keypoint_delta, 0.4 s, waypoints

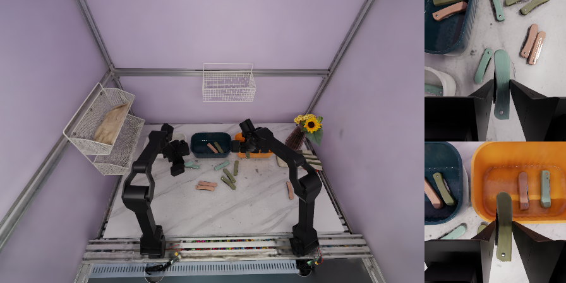R 198 776 574, -1 92 39, 100 1 -1, 19. L -142 770 482, 38 92 8, 23 -1 -97, 19. Camera 881, 1 77 63, 100 -1 0

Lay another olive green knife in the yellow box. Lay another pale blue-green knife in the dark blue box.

R512520584520501494481501495 L548500549491494578480495528
